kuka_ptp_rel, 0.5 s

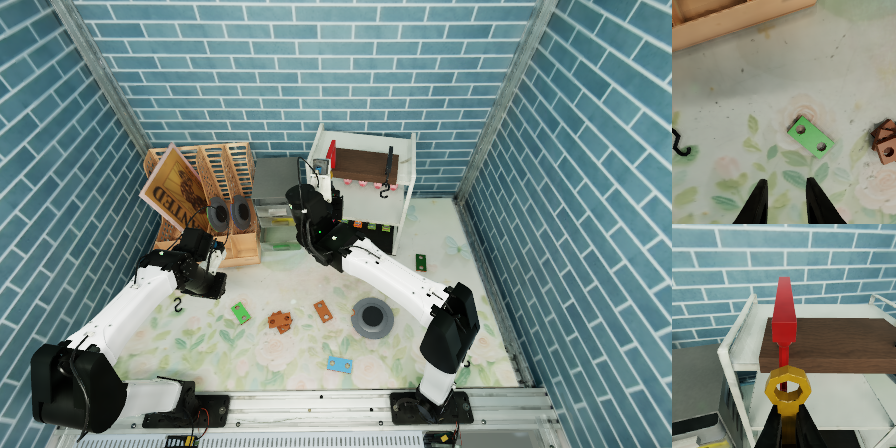R joints 48 100 96 -11 58 11, 424 -50 376, 97 -18 -15, -18 -98 2, 12. L joints -9 77 60 -58 0 0, 271 259 128, 26 -5 -97, -16 -99 1, 28. Camera -128 -60 894, 64 -1 -77, -1 -100 1

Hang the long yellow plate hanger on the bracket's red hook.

R: PTP_REL {A1 -0.02, A2 0.05, A3 0.16, A4 -0.45, A5 -0.15, A6 0.52}
R: GRIP(4.3)
L: GRIP(28.7)
